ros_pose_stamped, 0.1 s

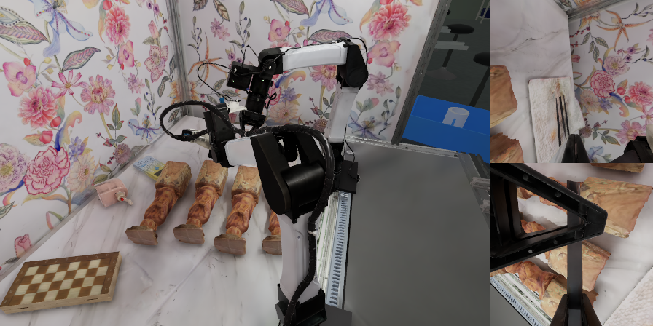R 275 -131 202, 13 43 -89, 47 -82 -33, 13. L 341 -99 209, 39 -84 -38, -7 -44 89, 1. Camera 11 595 675, 28 -75 -59, -94 -34 -1
right_pose: {position: {x: 0.2747, y: -0.1309, z: 0.2021}, orientation: {x: -0.947, y: -0.222, z: -0.118, w: 0.200}}
right_gripper: {position: 0.0130}
left_pose: {position: {x: 0.3413, y: -0.0994, z: 0.2093}, orientation: {x: 0.828, y: 0.078, z: 0.189, w: 0.523}}
left_gripper: {position: 0.0011}

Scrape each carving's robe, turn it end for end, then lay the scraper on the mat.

right_pose: {position: {x: 0.2753, y: -0.1314, z: 0.2010}, orientation: {x: -0.948, y: -0.222, z: -0.117, w: 0.198}}
right_gripper: {position: 0.0000}
left_pose: {position: {x: 0.3415, y: -0.0960, z: 0.2112}, orientation: {x: 0.826, y: 0.074, z: 0.184, w: 0.528}}
left_gripper: {position: 0.0000}
